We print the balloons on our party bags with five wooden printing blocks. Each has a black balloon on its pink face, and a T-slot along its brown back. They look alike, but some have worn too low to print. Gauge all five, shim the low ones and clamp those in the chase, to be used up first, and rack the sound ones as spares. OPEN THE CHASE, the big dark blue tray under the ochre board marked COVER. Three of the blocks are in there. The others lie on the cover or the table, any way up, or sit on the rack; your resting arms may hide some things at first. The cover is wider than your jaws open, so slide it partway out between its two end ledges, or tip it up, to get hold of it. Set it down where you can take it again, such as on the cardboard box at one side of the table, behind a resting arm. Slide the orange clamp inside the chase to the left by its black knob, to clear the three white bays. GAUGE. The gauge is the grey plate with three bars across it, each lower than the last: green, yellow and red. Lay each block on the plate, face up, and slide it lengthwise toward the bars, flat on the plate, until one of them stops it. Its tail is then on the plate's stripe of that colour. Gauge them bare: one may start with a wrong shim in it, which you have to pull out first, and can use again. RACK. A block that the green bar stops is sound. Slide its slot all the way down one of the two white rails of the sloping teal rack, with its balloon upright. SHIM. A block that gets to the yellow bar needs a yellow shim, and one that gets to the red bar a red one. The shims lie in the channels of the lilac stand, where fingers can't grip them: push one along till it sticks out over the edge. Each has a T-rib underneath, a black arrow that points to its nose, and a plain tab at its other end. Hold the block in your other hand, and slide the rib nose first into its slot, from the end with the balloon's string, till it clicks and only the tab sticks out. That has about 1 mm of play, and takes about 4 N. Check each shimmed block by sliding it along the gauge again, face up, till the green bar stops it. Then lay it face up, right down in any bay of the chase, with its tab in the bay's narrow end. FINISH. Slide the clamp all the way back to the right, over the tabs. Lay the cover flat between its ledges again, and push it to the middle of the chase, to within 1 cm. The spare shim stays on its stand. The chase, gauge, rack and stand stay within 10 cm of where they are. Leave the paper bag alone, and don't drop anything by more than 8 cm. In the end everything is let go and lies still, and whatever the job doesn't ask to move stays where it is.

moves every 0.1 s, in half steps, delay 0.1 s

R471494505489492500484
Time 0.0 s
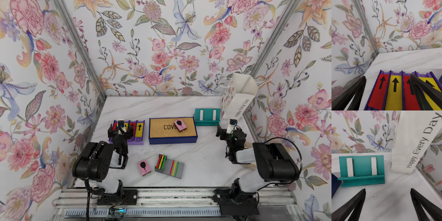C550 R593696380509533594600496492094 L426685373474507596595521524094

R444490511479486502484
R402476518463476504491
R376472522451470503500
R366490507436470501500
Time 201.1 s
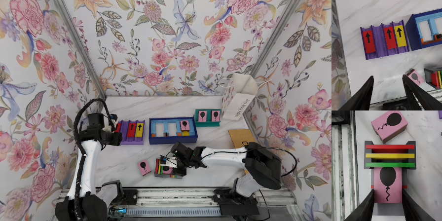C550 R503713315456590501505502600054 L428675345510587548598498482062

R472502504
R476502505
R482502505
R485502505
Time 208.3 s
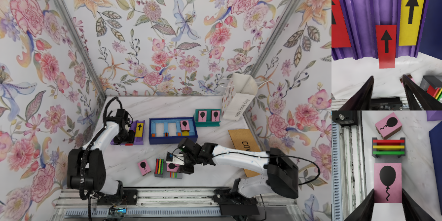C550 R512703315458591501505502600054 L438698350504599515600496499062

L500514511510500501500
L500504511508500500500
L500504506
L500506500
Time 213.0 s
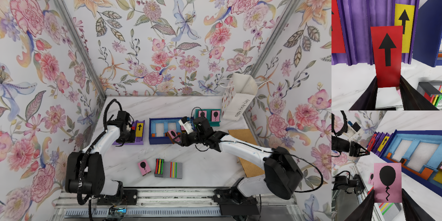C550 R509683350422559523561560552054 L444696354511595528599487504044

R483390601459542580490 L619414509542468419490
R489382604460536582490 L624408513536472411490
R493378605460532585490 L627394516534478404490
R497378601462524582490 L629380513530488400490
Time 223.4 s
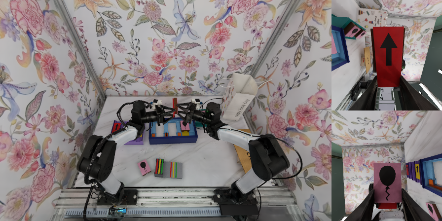C550 R510652379409502541499600494054 L508653369597500523498400505044

R500496500
R500496500
R500496500
R500496500
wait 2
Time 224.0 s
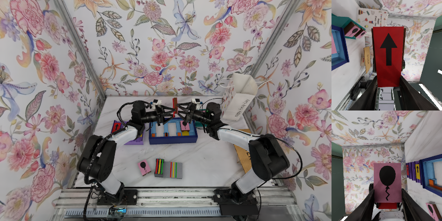C550 R510652379409501541499600495054 L508653369597500523498400506044

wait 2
L500502500497500500519
L500504500497500500519
L500504500497500500514
hold
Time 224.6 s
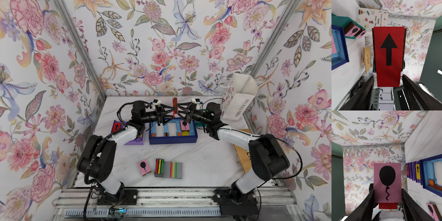C550 R510652379409501541499600495054 L508653369597500523498400506061

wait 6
R515500492 L477502495
R533500484 L453502489
R528526452515494478490 L416506482506492508500
R517550429529488456490 L388508471512484514500
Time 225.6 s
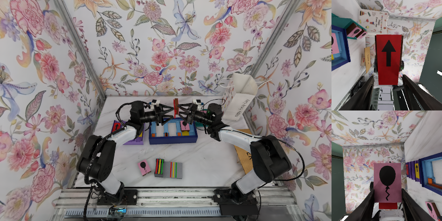C550 R512652377409501542499600495054 L504654370597501525499400508061

R495580405541478435490 L384512467528472529500
R483606395546472420490 L393522469537464542500
R480624395547466413490 L397544473538460559500
R489634397549464409490 L394562479533456571500
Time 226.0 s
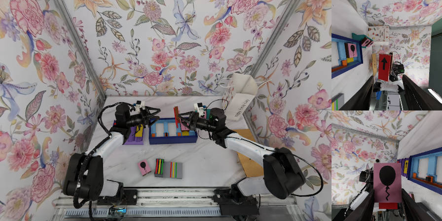C550 R512657363408516535523596518054 L486653367591508541511401495061

R499632404550458410490 L387574478526460581500
R506628402549454412490 L384582472519464588500
R513622403549446414490 L381586464511474594500
R517618402549442417490 L382582457506480600500
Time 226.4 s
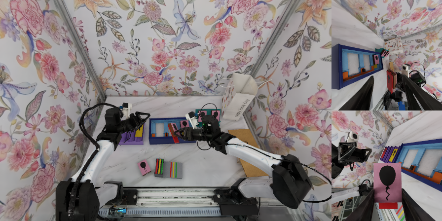C550 R509672348413544524550572548054 L469659364573530562547413487061

R523610404548436422490 L383570450500492600500
R527602405546432423490 L386560444496500602500
R533596408544428426490 L384558437487510602500
R533588411542424430490 L388558430479518600500
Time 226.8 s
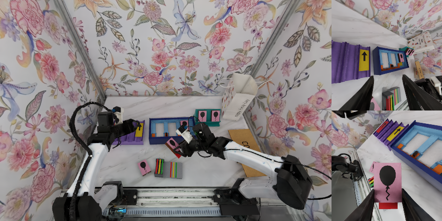C550 R509686333427567513549539578053 L451667359547558567582443491061

R533576419538424438490 L398552425473524592500
R532568429534428442490 L406548425469528583500
R530556446526440451490 L425542434470528568500
R528546458520450458490 L440534442472526554500
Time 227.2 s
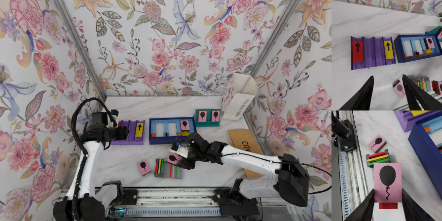C550 R512696319444583505524510597054 L436672351523579557597481487061

R523532475511468470490 L464522459482518535500
R519522485505480477490 L479510473490512520500
R514514491499490483490 L491504483495508512500
R510512493497494486490 L494500489497504506500
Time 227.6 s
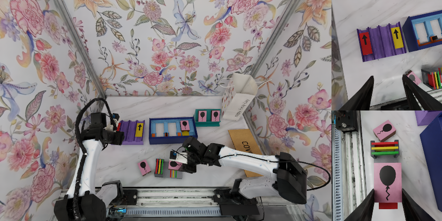C550 R514700316452588504510500600054 L430676346513587548598496480061

R505522491495494487490 L494498492
R501534490495494487490 L495498493
R497546492495496490490 L497496494
R491550495498498493490 L500496497
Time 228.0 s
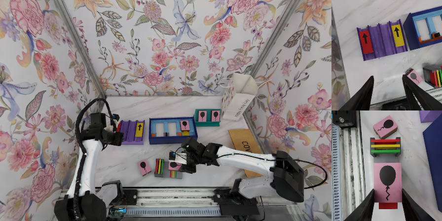C550 R514702316455589503508500600054 L430676346512588546598498479061

R493548496 L500496500
R495546493497500494490 L500496500
R500534494497500494490 L500496500
R503524494496500496490
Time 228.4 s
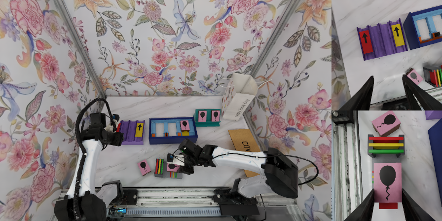C550 R512707316456590503507499600053 L430676345512588546598498479061

R507520493496500496490
R511520491494500495490
R512522490494500492490
R512522490494500492490
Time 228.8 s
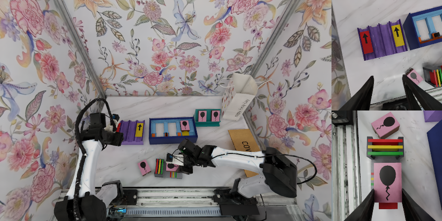C550 R511707317455589504507499600053 L430675345512588547598498479061

R511520491494500492490
R511514491494500495490
R507506493
R505504494
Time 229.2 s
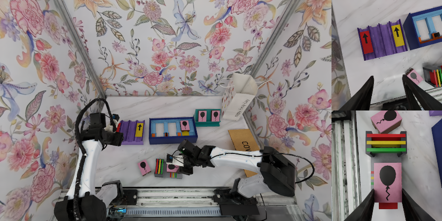C550 R512709316457590503506500600054 L430675345512588547598498479061

R504502496
R501500496
hold
hold
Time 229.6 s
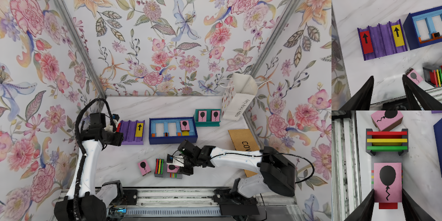C550 R513709316458591502506501600054 L430675345512588547598498479061

hold
hold
hold
hold
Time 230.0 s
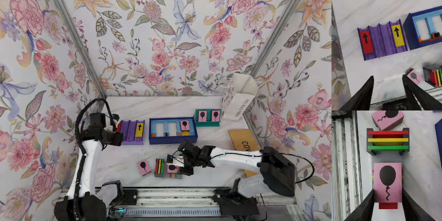C550 R513709315458591501506502600054 L430675345512588547598498479061

R494508500
R490518499500502500490
R490522499
R490520502
R492510503
R496508502
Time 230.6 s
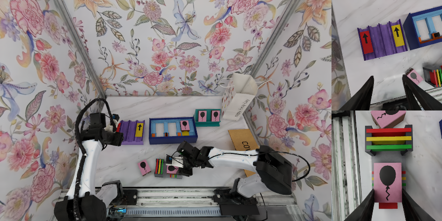C550 R512712315458591501507503600054 L430675345512588547598498479061

R492506500
R485506502
R478504504
R472504504
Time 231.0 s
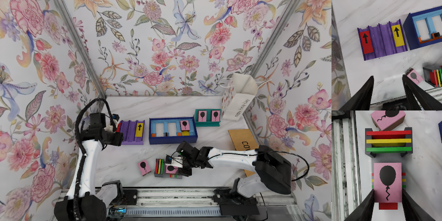C550 R511712315457590501507503600054 L430675345512588547598498479061

R473504505
R476504505
R480504506
R483504506
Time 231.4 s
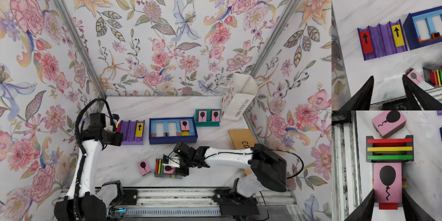C550 R507712315457590500507503600054 L430675345512588547598498479061

R489504506
R492504506
R495504506
R495504506
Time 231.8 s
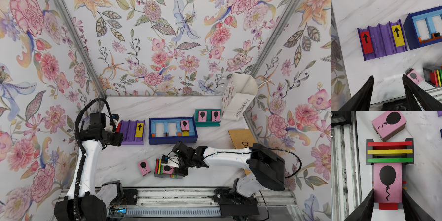C550 R506712315457590500507503600054 L430675345512588547598498479061

R495506506
R495504506
R495504506
R495504506
R506504505
R517502505
R526502505
R534502504
R537480501
R534456501
R519422520501512496490
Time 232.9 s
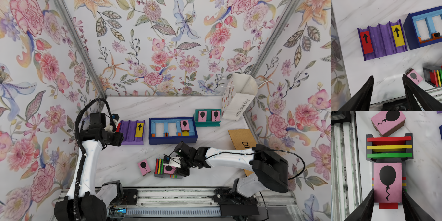C550 R509711315458591500508503600054 L430675345512588547598498479061

R500392544501524496490
R472384586503548494490
R464398610500568489490
R465438623495584485490
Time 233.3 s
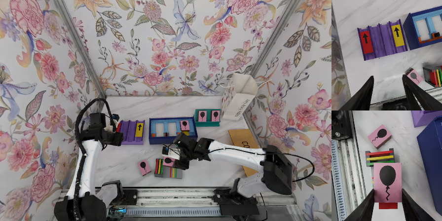C550 R505695322458590506520503598053 L430675345512588547598498479061

R471468626494592480490
R478480627496596483490
R476478630500598489490
R477480634505600494490
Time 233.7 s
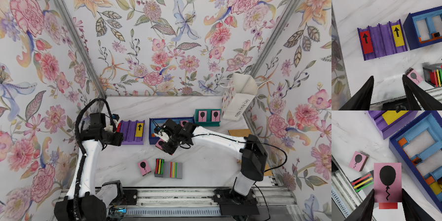C550 R495690341469593517558504581053 L430675345512588547598498479061

R479486635510600495490
R483496634513600498490
R486502634516600501490
R497508622518594501490
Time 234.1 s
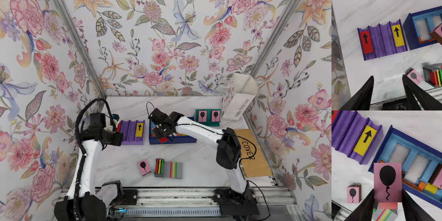C550 R486690362480593531588504547053 L430675345512588547598498479061

R505508610518586501490
R519512574515562498490
R527512544511540494490
R535504521508524491490
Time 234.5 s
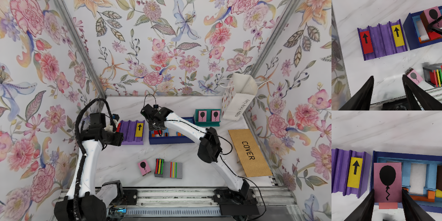C550 R482694376490591541599505513054 L430675345512588547598498479061

R526492519508514494490
R522502520510510495490
R519514520508508494490
R519528520510506495490
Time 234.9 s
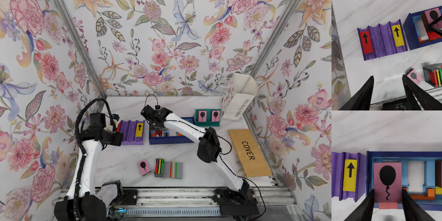C550 R484696376493591540600504508054 L430675345512588547598498479061

R514526523511506497490
R512520525513506498490
R508500527514504502490
R507490525514504502490
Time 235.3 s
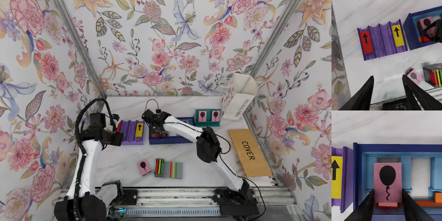C550 R485704376496592539600501507054 L430675345512588547598498479061

R508488524513504501490
R508488524513504498490
R509488522511504500490
R511488521510504498490
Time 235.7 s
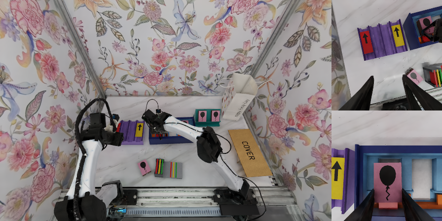C550 R484704376495591540600503507054 L430675345512588547598498479061

R512488519511504497490
R512490519508504497490
R511490515508504497490
R510492509
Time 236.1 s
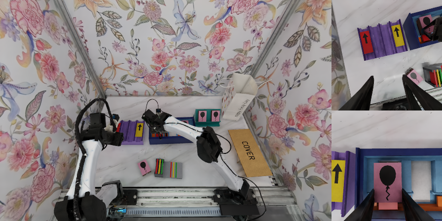C550 R485704378495590543600502506054 L430675345512588547598498479061

R506492505
R499490499
R494488497
R494488497
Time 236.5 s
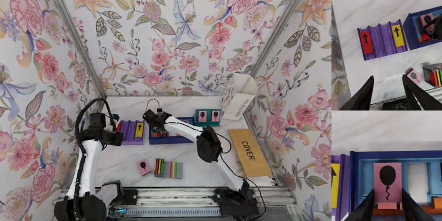C550 R487704379498590545600500504054 L430675345512588547598498479061

R496488499
R496488499
R497488500
R497488500
R497488500
R497488500
R499488501
R500492500
R500496500
hold
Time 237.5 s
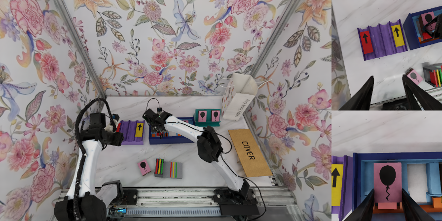C550 R486703379497589545600501504054 L430675345512588547598498479061

R501504499
R501506499
R501506499
R500506497
R498508496
R498510496
R500512497
R498516496
R500518497
R501522496
R500526494
R500528494
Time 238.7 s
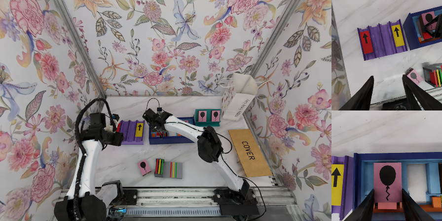C550 R486703379497589545600501504054 L430675345512588547598498479061

R497522497
R497520497
R497520497
R498518496
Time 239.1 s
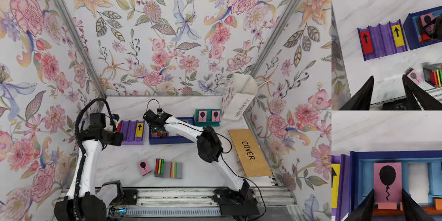C550 R486705379497589545600501505054 L430675345512588547598498479061

R498516496
R498516496
R498514496
R498514496
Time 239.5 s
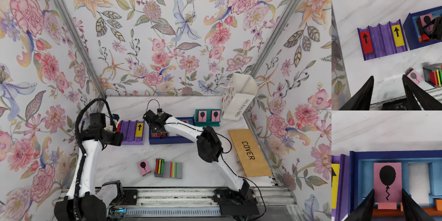C550 R486705379497589545600501505054 L430675345512588547598498479061

R498512496
R500508497
R501506499
R501504499
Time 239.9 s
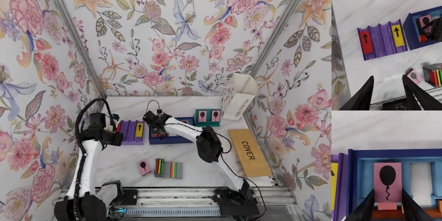C550 R486706379497589545600501505054 L430675345512588547598498479061

R501504499
R501504499
R501504499
R501504499
R501504499
R501504499
R501504499
hold
hold
hold
R501504499
hold
R501504499
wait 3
R501502499497500500517 L466500493500484500500
R501502499499500499517 L430500487500470500500
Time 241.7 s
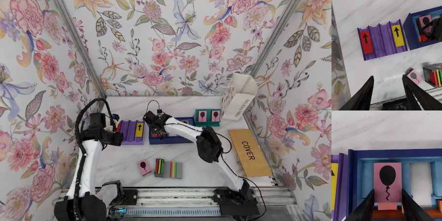C550 R486706379497589545600502504055 L429675345512588547598498479061

R501502499499500499513 L416500482500462500500
L424500482499466501500
L460500488499482501500
L483500492499492501500
